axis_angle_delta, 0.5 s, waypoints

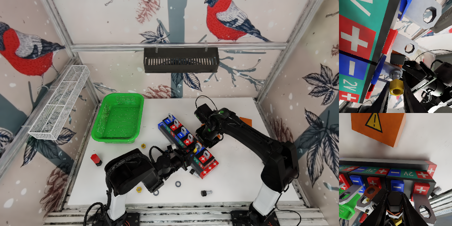R 311 -98 143, 13 12 -98, -80 -58 -17, 26. L 274 -49 141, 59 -81 3, 32 26 91, 24. Camera -111 72 887, 64 -1 -77, -2 -100 0

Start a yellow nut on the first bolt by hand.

right position: -0.1 0.3 -0.1; rotation: 0.67 0.69 0.27 1.0; gripper: 0.0
left position: 0.2 0.2 -0.5; rotation: 0.84 0.18 0.51 1.4; gripper: 0.0
